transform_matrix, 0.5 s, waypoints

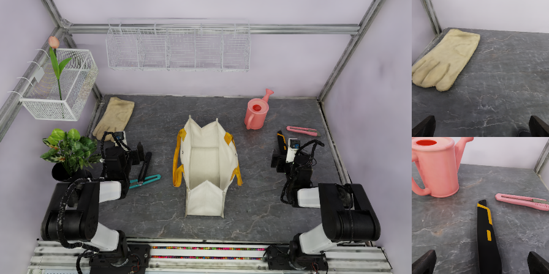R 380 -315 85, 93 -6 -37, -4 -100 6, 92. L 392 333 97, 91 15 -39, 14 -99 -4, 92. Camera -106 6 921, 55 1 -83, 2 -100 0
right matrix: 0.368 -0.040 0.929 0.380 0.039 -0.997 -0.059 -0.315 0.929 0.058 -0.366 0.085; gripper: 0.092
left matrix: 0.388 0.143 0.910 0.392 0.021 -0.989 0.147 0.333 0.921 -0.038 -0.387 0.097; gripper: 0.092

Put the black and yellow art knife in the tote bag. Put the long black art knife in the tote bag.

right matrix: 0.557 -0.031 0.830 0.403 0.034 -0.998 -0.060 -0.323 0.830 0.062 -0.554 0.082; gripper: 0.057
left matrix: 0.615 0.068 0.786 0.380 -0.005 -0.996 0.090 0.312 0.789 -0.059 -0.612 0.078; gripper: 0.050
